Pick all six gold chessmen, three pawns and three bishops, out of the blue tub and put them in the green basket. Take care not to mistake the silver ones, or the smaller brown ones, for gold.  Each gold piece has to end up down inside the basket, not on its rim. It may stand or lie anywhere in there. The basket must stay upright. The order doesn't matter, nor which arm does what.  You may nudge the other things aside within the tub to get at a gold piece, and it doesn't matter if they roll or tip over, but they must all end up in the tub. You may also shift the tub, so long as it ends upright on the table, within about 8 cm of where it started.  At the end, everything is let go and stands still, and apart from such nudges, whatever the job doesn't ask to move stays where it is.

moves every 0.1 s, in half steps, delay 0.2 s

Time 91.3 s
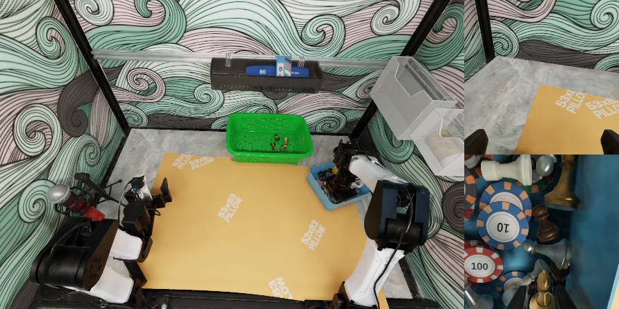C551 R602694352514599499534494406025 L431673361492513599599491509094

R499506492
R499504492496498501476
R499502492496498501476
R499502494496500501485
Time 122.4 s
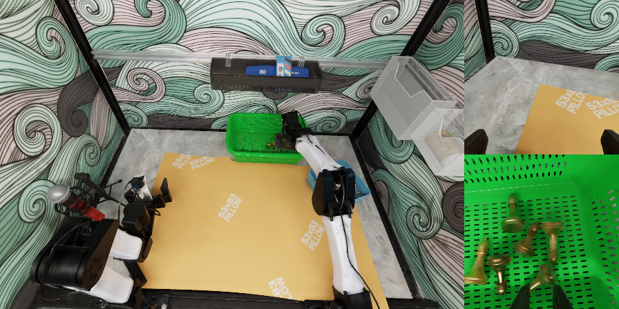C551 R564685419507579561599501487021 L431673361492513599599491509094

R524458426502480500500
R524452424504480499500
R523432430510480501500
R522418435514480502500
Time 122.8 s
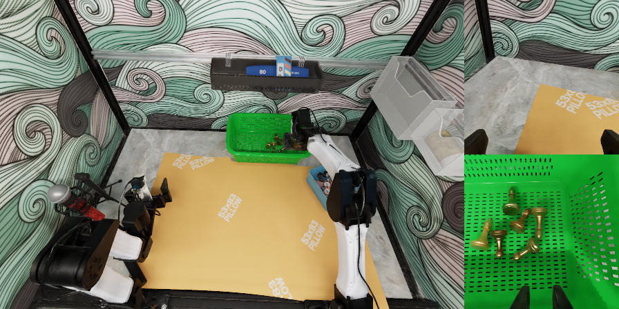C551 R569678408505580560600499493021 L431673361492513599599491509094

R511426460516484502500
R511438458514484502500
R513448448510482503500
R518456425506480501500
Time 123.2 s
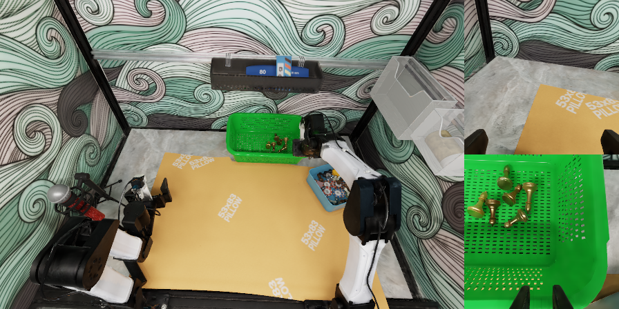C551 R573672397502580560600498499021 L431673361492513599599491509094

R515450450508484501500
R513446450510484501500
R512454442508482501500
R517464419504480501500
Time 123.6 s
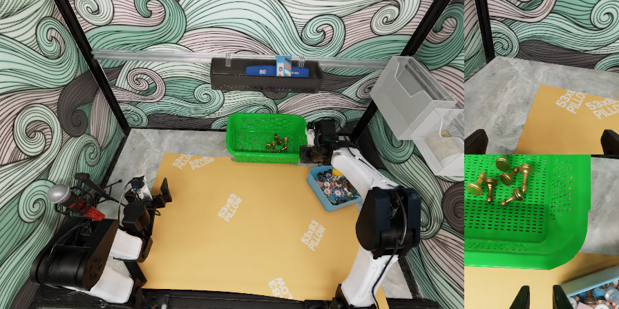C551 R577670387499581559600498504021 L431673361492513599599491509094

R512462442506484501500
R512470442506482501500
R511488434504478501500
R517502415502476500500
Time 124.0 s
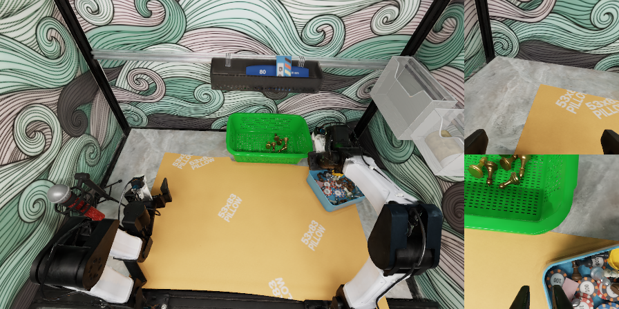C551 R581667378497581559600497509021 L431673361492513599599491509094

R519504419506476499500
R514504425510474501500
R510506436510474501500
R504500457510478501500
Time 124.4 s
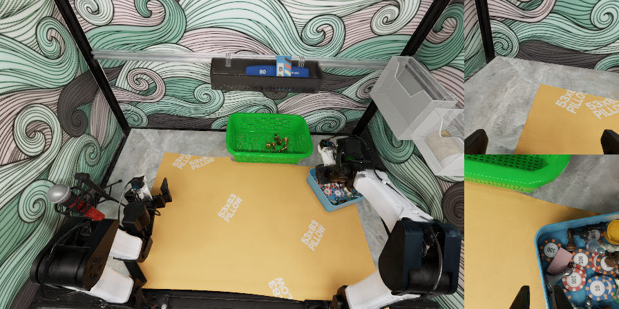C551 R586671364494583555599496516021 L431673361492513599599491509094

R500496468512480500500
R498494472512480502500
R500496470512482502500
R499494476512484502500
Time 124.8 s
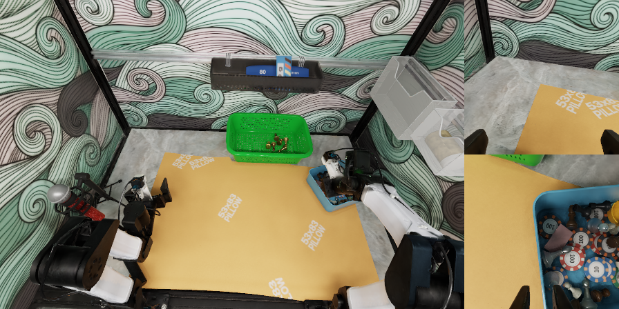C551 R589675356491584554597496522021 L431673361492513599599491509094

R495490480512486502500
R494488485512486502500
R494488487510488503500
R494488487510488503500
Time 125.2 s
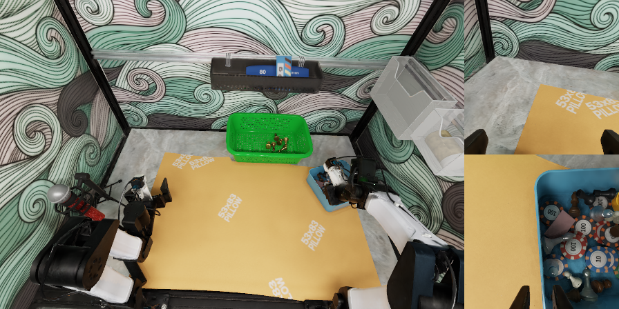C551 R591678351489584553596496526021 L431673361492513599599491509094

R494490487510488503500
R494490485510488503500
R493488491510490503500
R490484497510492503500
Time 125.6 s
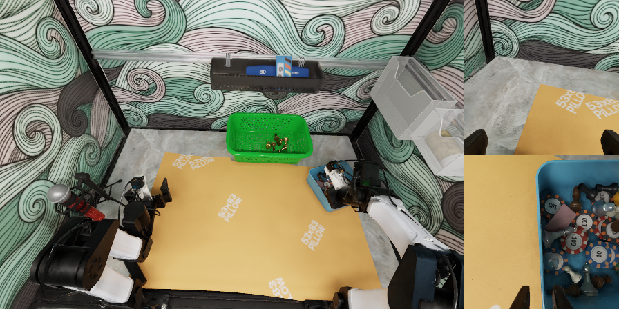C551 R592679349488584553596495528021 L431673361492513599599491509094

R490482499510492503500
R490482499511492505500
R490482499511492505500
R490484499509494505500
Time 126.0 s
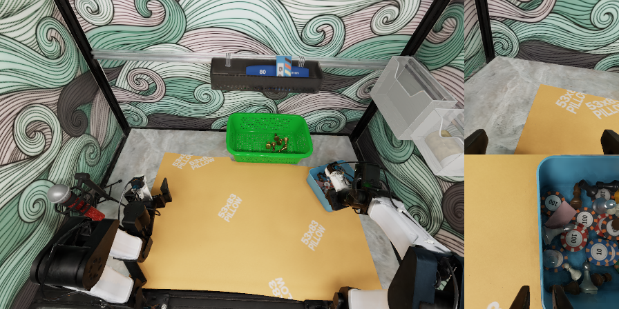C551 R592679348488584553595495529021 L431673361492513599599491509094

R490486501508494503500
R494492501504496501500
R496498501
hold
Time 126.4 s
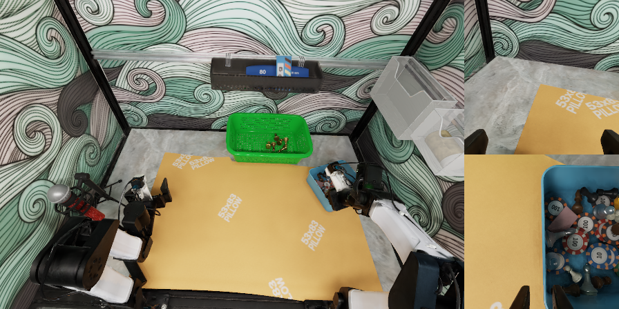C551 R591677348486582556595495531021 L431673361492513599599491509094

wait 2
R503510506
R504520512
R504530516
R504542518
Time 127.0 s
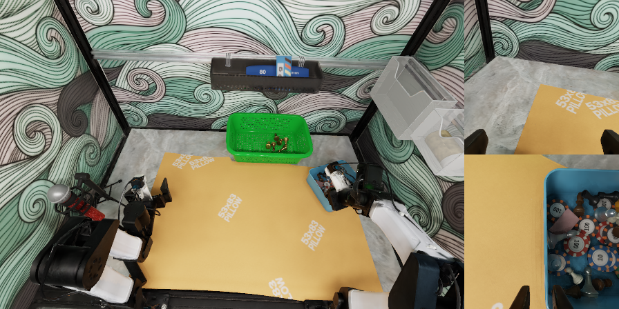C551 R591677348485581557595495532021 L431673361492513599599491509094

R501548522
R497546527
R497534523
R497532521
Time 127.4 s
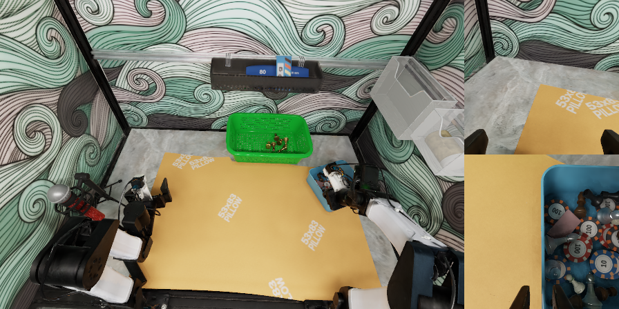C551 R591682351485581556595495532021 L431673361492513599599491509094

R495530521
R492534519
R494534515
R496530513
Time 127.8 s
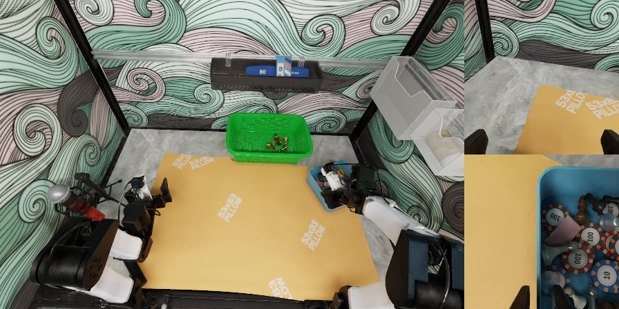C551 R591685354484580557594495533021 L431673361492513599599491509094

R498528514
R498528512
R498530512
R497524510
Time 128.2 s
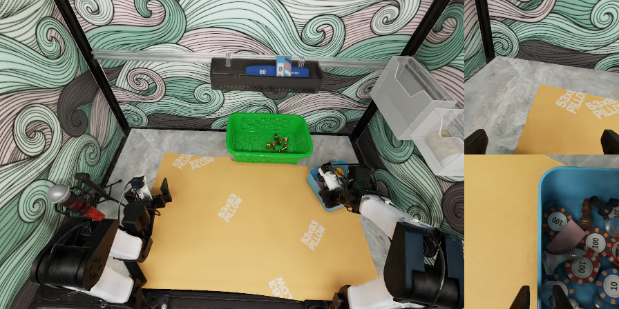C551 R591688356484580557594495533021 L431673361492513599599491509094

R499520506
R501516504
R500514502
R500514500
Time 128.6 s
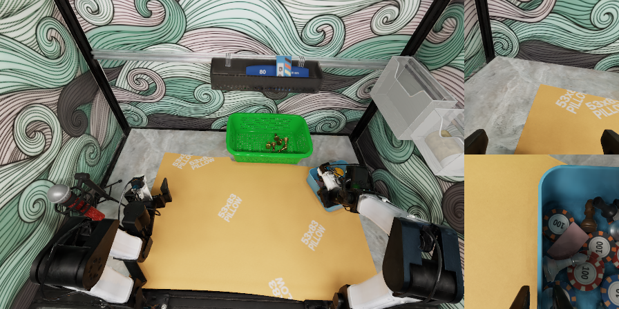C551 R590690357484580557594495533021 L431673361492513599599491509094

R500516500496504499500
R500514500
R500510500
R500506498
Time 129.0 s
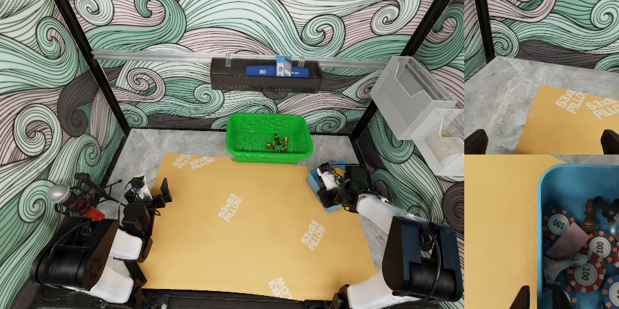C551 R590690357484581557594495533021 L431673361492513599599491509094

hold
hold
hold
hold
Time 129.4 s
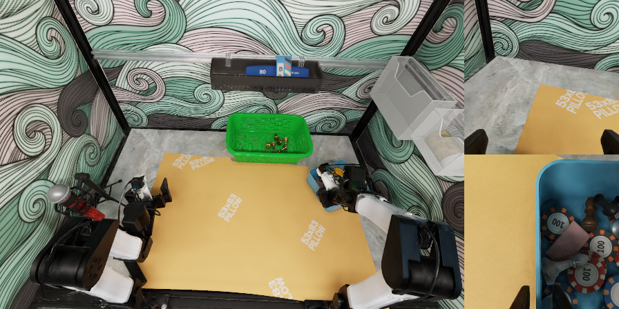C551 R590691357485581557595495531021 L431673361492513599599491509094

R500500500500500500480
R500500500500500500480
R500500500500500500494
hold
hold
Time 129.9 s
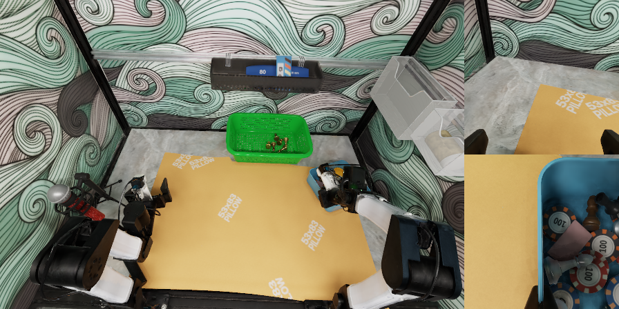C551 R590691357485581557595496531003 L431673361492513599599491509094

hold
R500486500
R502472500
R502456500
R500438500
R500428502
R503420506
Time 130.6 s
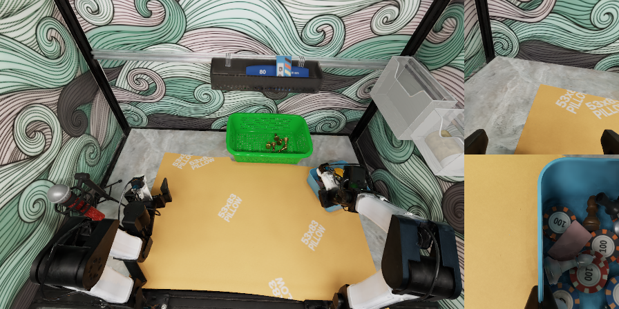C551 R590691356485582555595497531003 L431673361492513599599491509094

R504428518510498499498
R510434529514498498498
R517438548518498496498
R525442563520498495498
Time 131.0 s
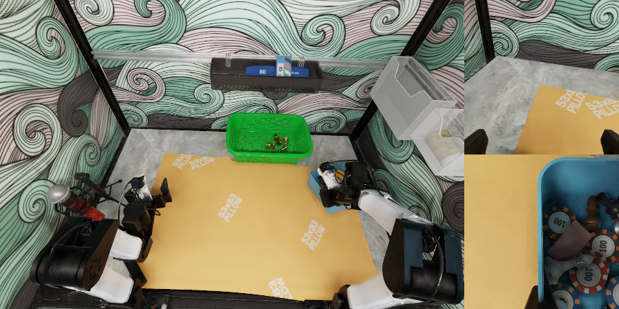C551 R589688354484585550595500531003 L431673361492513599599491509094

R536444590522508495498
R547450607522520495498
R547450599522524495498
R544448605521522493498
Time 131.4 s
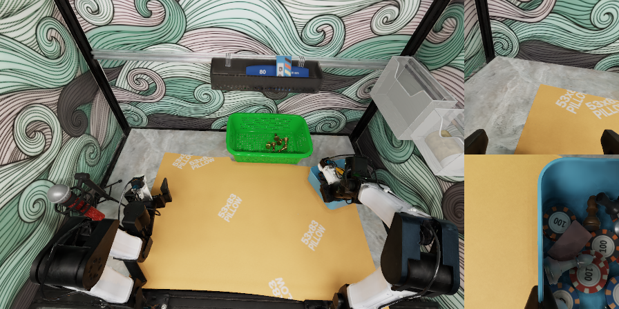C551 R591687359484586549595500530003 L431673361492513599599491509094

R541446612521520493498
R537444608521516493498
R531446609521512493498
R524446608519508493498
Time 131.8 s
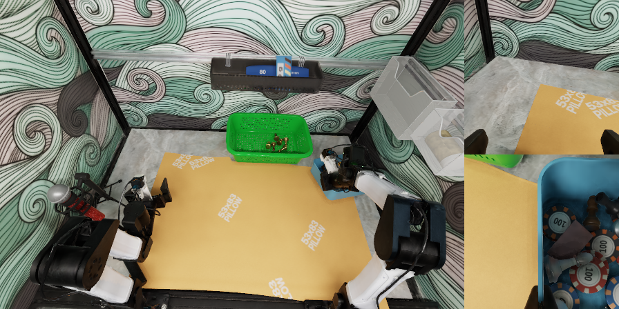C551 R595688371489586550598500521003 L431673361492513599599491509094

R519448600519504493498
R514448603519502493498
R510448606518500496498
R511446597518500496498
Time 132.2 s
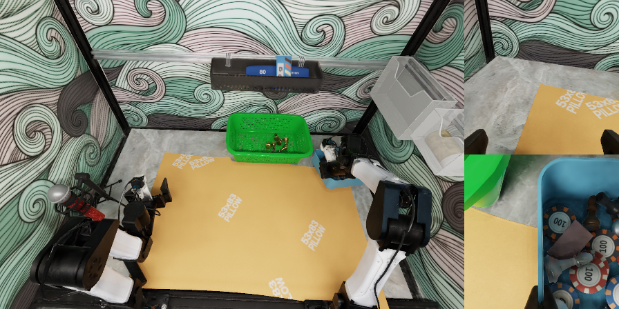C551 R598688383492585551599499517003 L431673361492513599599491509094

R511446597517500494498
R512446589517502494498
R512446587517502494498
R511446579517502494498
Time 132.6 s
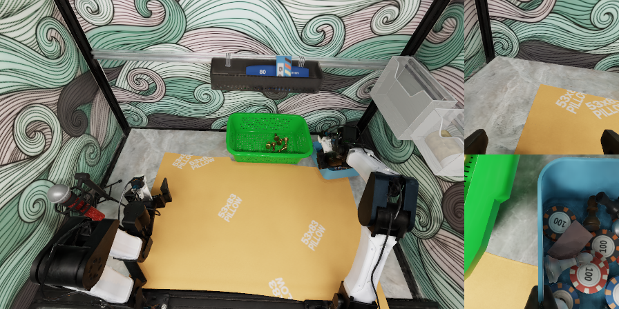C551 R598688395491585552598500517003 L431673361492513599599491509094

R510446561515502494498
R509446551515502494498
R509452539515500494498
R508458533515500494498
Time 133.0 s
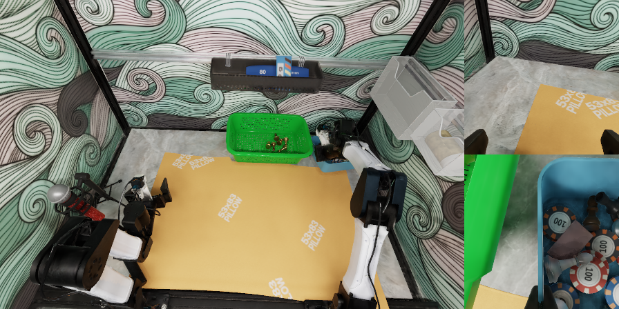C551 R598688403492585552599499517003 L431673361492513599599491509094

R510472529518500496498
R508482529518500496498
R508484529518500496498
R507490525516500496498
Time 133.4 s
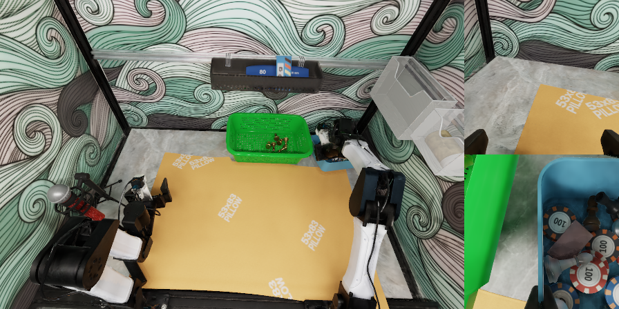C551 R598689404492585552599499517003 L431673361492513599599491509094

R507492523514500496498
R507496521512500496498
R507496519510500497498
R506500517508500497498
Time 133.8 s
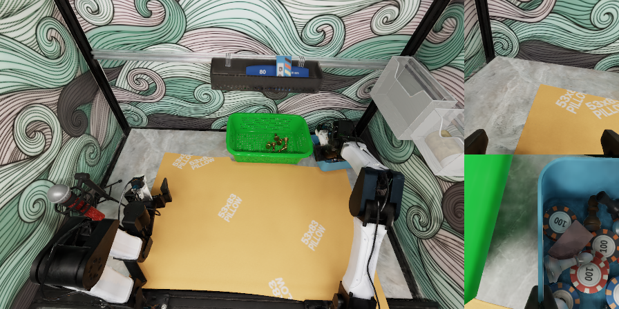C551 R599690405493584555599497517003 L431673361492513599599491509094

R504504516508500497498
R504506514508500497498
R504504512506500497498
R503502508
